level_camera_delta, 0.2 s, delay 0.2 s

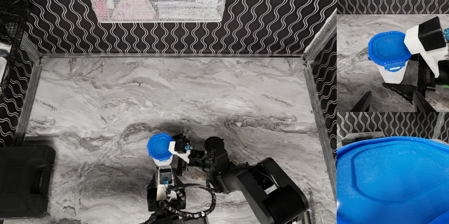R -34 837 225, -97 17 17, 18 2 98, 93. L -26 762 136, -8 46 88, 100 4 7, 54. Camera 911, -2 91 41, 100 2 0

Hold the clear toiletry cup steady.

R501497506501504501500 L496497502499500497499
